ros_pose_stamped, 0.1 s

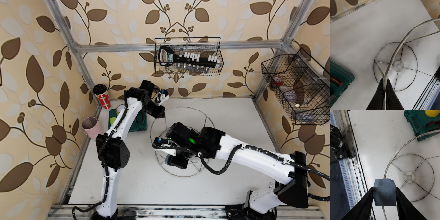R 194 15 225, 21 44 -87, 93 -37 3, 44. L 452 33 196, 16 -51 -84, -72 -64 26, 3. Camera -107 42 879, 66 -3 -75, -9 -100 -4
right_pose: {position: {x: 0.1938, y: 0.0154, z: 0.2245}, orientation: {x: -0.799, y: -0.546, z: -0.217, w: 0.129}}
right_gripper: {position: 0.0436}
left_pose: {position: {x: 0.4524, y: 0.0326, z: 0.1965}, orientation: {x: 0.889, y: -0.362, z: 0.176, w: 0.215}}
left_gripper: {position: 0.0030}

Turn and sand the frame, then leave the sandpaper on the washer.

right_pose: {position: {x: 0.1876, y: 0.0112, z: 0.2178}, orientation: {x: -0.801, y: -0.551, z: -0.196, w: 0.126}}
right_gripper: {position: 0.0000}
left_pose: {position: {x: 0.4513, y: 0.0308, z: 0.1927}, orientation: {x: 0.891, y: -0.360, z: 0.168, w: 0.221}}
left_gripper: {position: 0.0000}
